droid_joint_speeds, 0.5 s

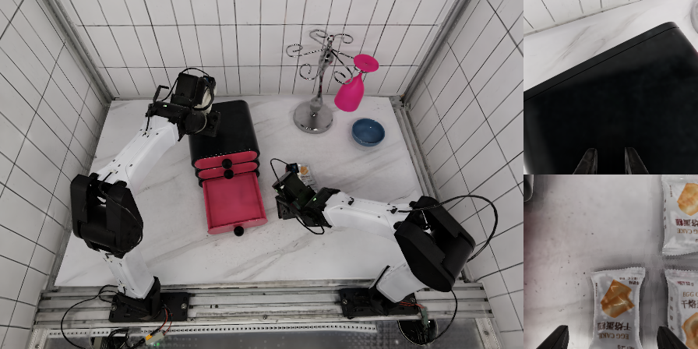R joints 46 91 48 -20 17 32, 279 -88 51, 51 10 -85, 17 -99 -1, 65. L joints -18 104 93 -39 -1 -1, 469 150 200, 60 -19 -78, -31 -95 0, 22. Camera -109 22 884, 50 -2 -86, -3 -100 1

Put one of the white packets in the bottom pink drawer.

[0.00, 0.00, 0.01, -0.01, -0.01, 0.00, 0.28, 0.00, 0.00, 0.00, 0.00, 0.00, 0.00, 0.77]
